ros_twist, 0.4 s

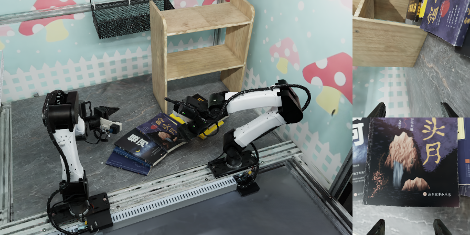R 139 -144 97, 45 28 -85, 40 -91 -9, 51. L 345 87 105, 35 -90 -24, -22 17 -96, 54. Camera -726 236 1018, 70 -28 -66, -36 -93 1

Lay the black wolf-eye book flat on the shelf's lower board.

right_twist: {linear: {x: 0.000, y: 0.000, z: 0.000}, angular: {x: 0.00, y: 0.00, z: 0.00}}
right_gripper: {position: 0.050}
left_twist: {linear: {x: -0.002, y: -0.021, z: -0.013}, angular: {x: 0.09, y: -0.10, z: -0.18}}
left_gripper: {position: 0.054}
